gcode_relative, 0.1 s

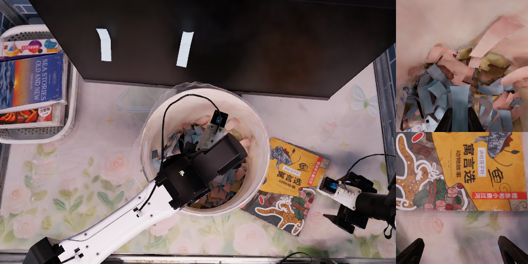R 197 -352 71, 16 37 -91, 91 -42 -1, 89. L 302 -22 169, 45 -14 -88, -33 -94 -2, 17. Camera 154 -1 938, 25 1 -97, 1 -100 0

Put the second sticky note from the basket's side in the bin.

T1 G91 G1 X0.0 Y0.0 Z0.0 A0.0 B0.0 C0.0 S89.4
T2 G91 G1 X0.3 Y0.0 Z1.1 A0.0 B0.0 C0.0 S12.0
